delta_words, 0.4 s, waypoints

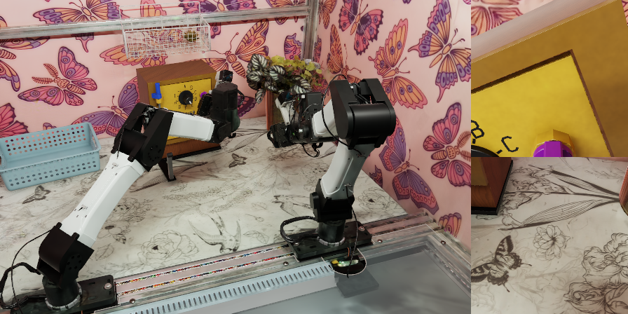R 126 579 1120, -41 45 79, 89 0 46, 59. L -94 507 1215, -41 0 91, 84 39 38, 8. Camera 715, 0 51 86, 100 0 0

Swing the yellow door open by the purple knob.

R right 0 open 1 L left 2 up 3 away 1 tipaway 5 tipright 10 close 8
